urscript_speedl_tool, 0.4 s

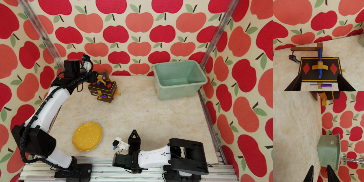R -22 765 272, 2 25 97, 9 -96 25, 25. L -274 569 573, 21 54 81, 97 1 -25, 59. Camera 885, -1 79 61, 100 1 0

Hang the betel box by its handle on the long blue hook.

speedl(in_tool([0.000, 0.000, 0.000, 0.00, 0.00, 0.00]), a=5) # right
rq_move(186) # right
speedl(in_tool([-0.004, -0.001, 0.000, 0.01, -0.02, -0.01]), a=5) # left
rq_move(89) # left
